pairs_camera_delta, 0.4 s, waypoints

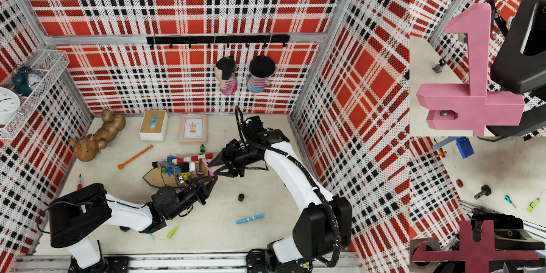R 32 109 733, -81 40 42, 55 76 35, 36. L 32 147 759, 80 -49 35, 45 10 -89, 5. Camera 879, -1 -64 -77

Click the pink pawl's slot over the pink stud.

R: position x=+23 y=-9 z=-11 rotation rx=-0.3 ry=-0.1 rz=+0.1 grip=+1 | L: rotation rx=-0.3 ry=+0.3 rz=+0.3 grip=-5
